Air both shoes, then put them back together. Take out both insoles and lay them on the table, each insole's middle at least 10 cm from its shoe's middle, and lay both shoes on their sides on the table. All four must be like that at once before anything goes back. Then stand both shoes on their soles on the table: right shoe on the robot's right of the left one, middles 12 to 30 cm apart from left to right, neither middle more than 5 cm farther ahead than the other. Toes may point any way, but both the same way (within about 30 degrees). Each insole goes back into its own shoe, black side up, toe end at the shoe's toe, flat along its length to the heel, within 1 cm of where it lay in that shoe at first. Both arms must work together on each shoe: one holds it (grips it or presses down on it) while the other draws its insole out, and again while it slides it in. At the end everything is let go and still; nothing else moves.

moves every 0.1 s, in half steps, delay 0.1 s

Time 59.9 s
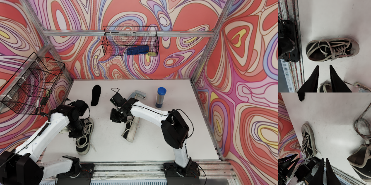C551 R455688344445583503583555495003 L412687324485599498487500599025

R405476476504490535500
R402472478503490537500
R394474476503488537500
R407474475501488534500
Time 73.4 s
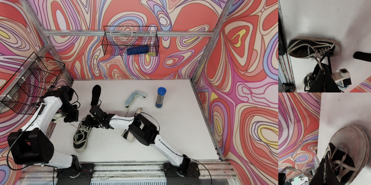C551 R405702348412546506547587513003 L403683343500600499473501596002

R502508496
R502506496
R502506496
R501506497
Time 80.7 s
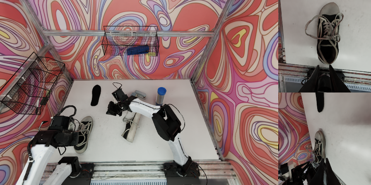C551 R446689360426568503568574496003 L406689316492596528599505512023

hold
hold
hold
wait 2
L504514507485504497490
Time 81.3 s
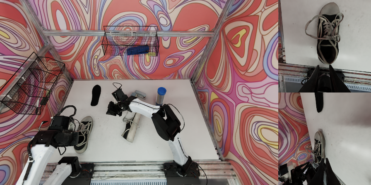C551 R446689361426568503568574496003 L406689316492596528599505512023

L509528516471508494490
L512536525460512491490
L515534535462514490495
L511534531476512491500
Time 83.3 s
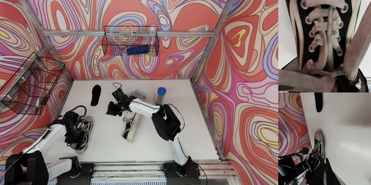C551 R446690361427568503568573495003 L406711320500600500600500503045

L499526491500500500492
L498522489500500500492
L496522486498498501495
L497520483
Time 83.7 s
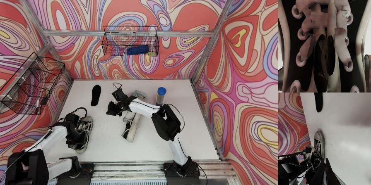C551 R446690361427568503568573495003 L407715319501600501600499503037

L496518481
L496524477
L496524477494500501500
L498524476492500502500
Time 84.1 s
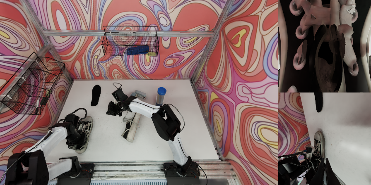C551 R446690361427568503568573495003 L407715319501600503600499504036

L498524476491500501500
L496522477492500502500
L496522477492500502500
L496522477492500502500
L498522476492500502500
L498522476492500502500
L496522477491500501500
L498524476491500501500
L498522476491500501500
L496522477492500502500
L498522476492500502500
L498522476492500502500
L498522476492500502463
L498524476491500501463
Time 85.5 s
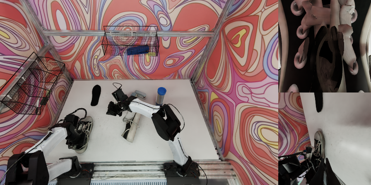C551 R446690361427568503568573495003 L406715320500600504600500504016

L498518473488500500484
L500500500500500500504
L500500500
hold
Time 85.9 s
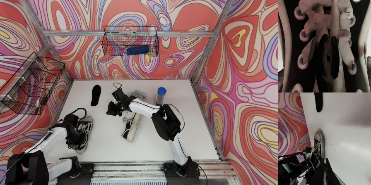C551 R446690361427568503568573495003 L406715320501600504600499504009

hold
hold
L500500496498500501491
L500500496498500501491
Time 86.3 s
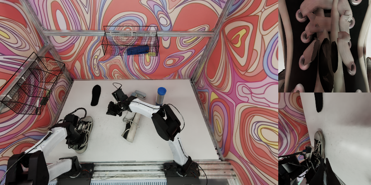C551 R446690361427568503568573495003 L406715320501600504600499504007

L501500497498500501494
L501500497498500501494
L501500497498500501494
hold
hold
hold
L498500497
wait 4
R499504510 L504498500494500501494
R498508520501500502500 L509494504488500503494
R496512530 L530494524488502503494
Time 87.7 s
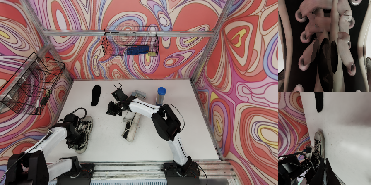C551 R446689361426567504567574496003 L406715320500600502600500504006

R497520534501500502500 L551494544493502500494
R497522534 L570494561500504496494
R497520532502498503500 L581496576507504492494
R495514528 L581496580508502491494
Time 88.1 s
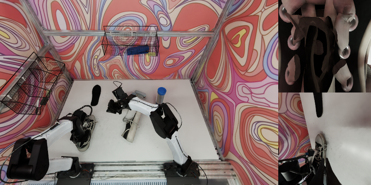C551 R445692367426568505567574495003 L413714324495600493600505500006

R494512526 L574496580513502490494
R492508523503496505500 L566496575513500490494
R500500500500500500500 L500500500500500500494
R500500500 L500500500
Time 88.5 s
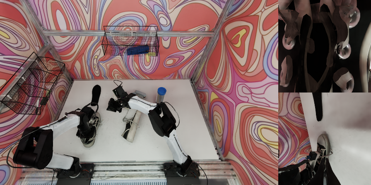C551 R445693371426567506567574495003 L418714329495600492600505498006

L493500492
L497500495
L497500495
R502504499 L497500495
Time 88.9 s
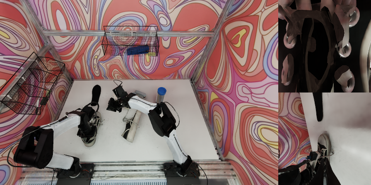C551 R445692371426567506567574495003 L418714329496600493600504498006

L497500495
L497500495
L497500495
L497500495
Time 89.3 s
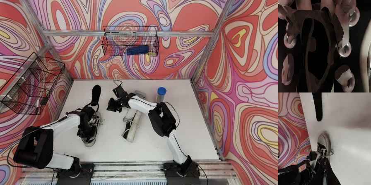C551 R445692370426567506567574495003 L418714329496600493600504498006

L497500495
L497500495
L497500495
R499504503501500502500 L503494501504502495494
R499506505 L507488505511504491494
R499508510 L521488520511504491494
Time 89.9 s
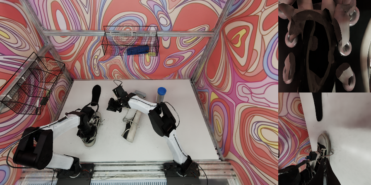C551 R445693370426567506567574495003 L418714329497600495600503497006

R495508512502498503500 L533490534508504493494
R496504514 L543492547506502494494
R497498515505496504500 L548490555506502494494
R496492514506496506500 L550490559509500492494
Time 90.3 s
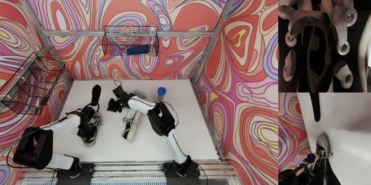C551 R445695371427568506568573494003 L420714330496600493600504496006

R495492512506496506500 L541488555513498490494
R497494506503496505500 L541490555515498489494
R497496506503496505500 L538490554515498489494
R495496507503496505500 L543490558515498489494
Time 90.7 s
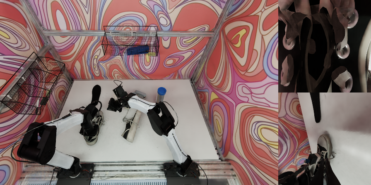C551 R445695372426567506567574494003 L422714332495600492600504495006

R495494507503496505500 L543490558515498489494
R495494507503496505500 L543490558515498489494
R497494506503496505500 L543490558516498491494
R499494505503496505500 L539490556516498491494
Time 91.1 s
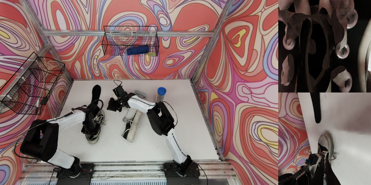C551 R444695373426567506567574495003 L424714334495600491600505495006

R499496505503496505500 L537492552515498489494
R499494505503496505500 L532492548515498489494
R498496504502496503500 L531492547515498489494
L531492547517498490494
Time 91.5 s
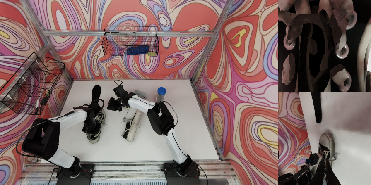C551 R445695374425566505566575496003 L425714335495599491600505495006

L530492548517498490494
L527492542516498491494
L519492533512498493494
L511496519507500496494
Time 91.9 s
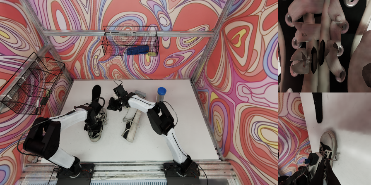C551 R444695374425566505566575497003 L428713340499600497600501496006

L504498507
hold
hold
hold
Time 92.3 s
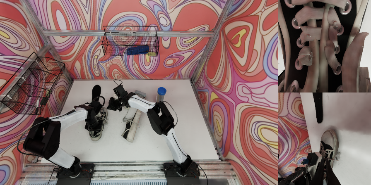C551 R444694374425566505565576497003 L429713340500600498600500497006

R475516505
R450530513
R439540514
R442554496 L497500499
R448558482495502496500
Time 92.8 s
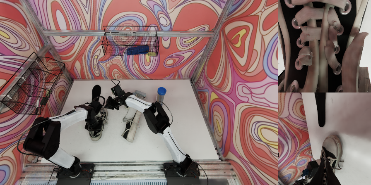C551 R436699378424564505564577499003 L429713340500600498600500497006

R464558477 L498500497
R473556481
R494558485502506499500 L498500497
R510568485501506497500 L498500497
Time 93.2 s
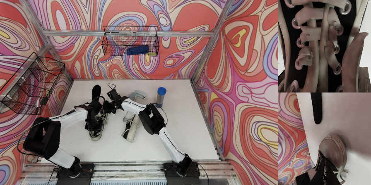C551 R431706375423564504564577500003 L429713340500600498600500497006

R520582479497506495500 L497500495
R533602469491506489500 L497500495
R535600468487506482500 L496486498496500500494
R537598467483506478500 L497470502491500501494
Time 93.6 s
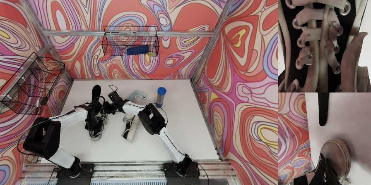C551 R430706376417555508555583506003 L429713340500600498600500497006

R538598466480506473500 L498456504484500500494
R538600466479506471500 L497450506478500501494
R538600466479506471500 L499454505472500500494
R540600465479506471500 L499454510469500499494
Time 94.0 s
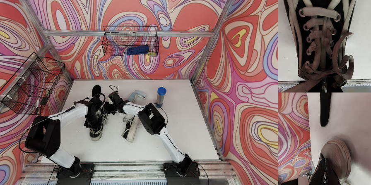C551 R430706376416554509555584507003 L429706341498599488600502497006

R538600466479506471500 L500454507473502497494
R540600465479508471500 L499452503476502498494
R540600465479506471500 L497452490485500497494
R540600465478506469500 L496452477489500497494
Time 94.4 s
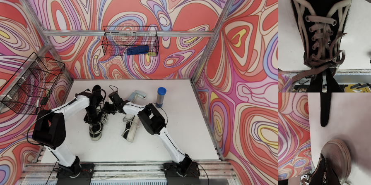C551 R429706376416553509554584507003 L429699343497598478600502496006

R540600465478508469500 L490450455491500496494
R540600465478506469500 L486440439491500496494
R540600465478506469500 L485428421494500497494
R540600465478506469500 L485428402490500499494
